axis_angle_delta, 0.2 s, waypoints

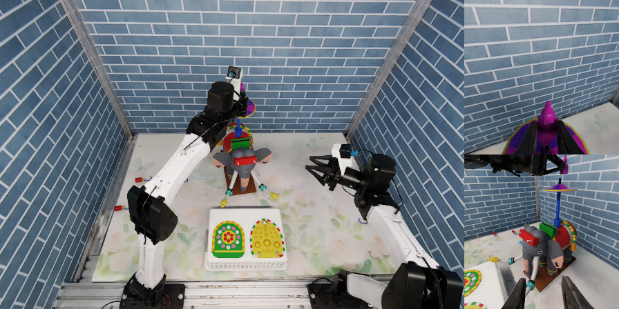R 325 -206 301, 51 86 -6, 86 -51 -1, 37. L 531 26 424, 93 -35 -13, -35 -94 0, 21. Camera -123 63 882, 64 -2 -77, -1 -100 1

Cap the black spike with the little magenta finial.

right position: 0.0 0.0 0.0; rotation: 0.32 0.69 0.64 0.1; gripper: 3.7
left position: -0.2 0.1 0.0; rotation: -0.17 -0.17 0.97 0.8; gripper: 1.5
